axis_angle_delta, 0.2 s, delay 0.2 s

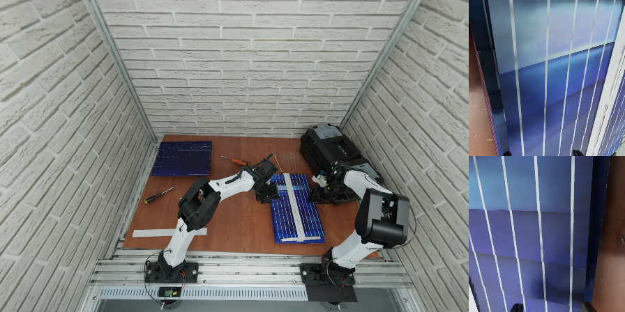R 286 -310 64, 6 36 -93, 1 -93 -36, 40. L 283 -124 76, -5 -56 -82, 5 -83 56, 40. Camera -122 63 878, 64 0 -77, 1 -100 0

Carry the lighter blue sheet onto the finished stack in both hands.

right position: -2.3 1.2 -0.6; rotation: 0.64 0.76 0.09 5.9; gripper: 4.0
left position: 1.3 -1.4 -0.8; rotation: -0.62 -0.78 0.04 4.0; gripper: 4.0
